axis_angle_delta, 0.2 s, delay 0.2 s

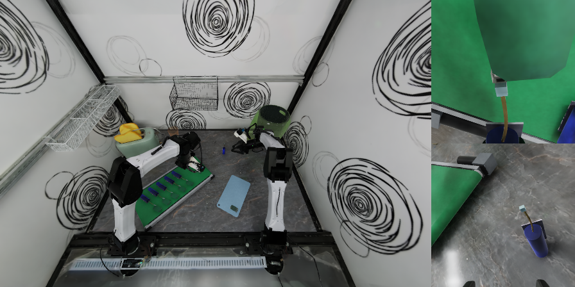R 490 -189 103, 9 88 -47, 89 -28 -36, 45. L 379 97 99, 21 11 -97, -87 47 -13, 19. Camera -55 -71 801, 64 0 -77, 0 -100 0

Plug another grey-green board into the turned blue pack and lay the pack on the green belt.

right position: 1.7 0.5 -1.4; rotation: 0.13 -0.96 0.23 14.7; gripper: 4.6
left position: -1.8 1.7 -1.2; rotation: 0.79 0.60 -0.12 8.2; gripper: 0.0
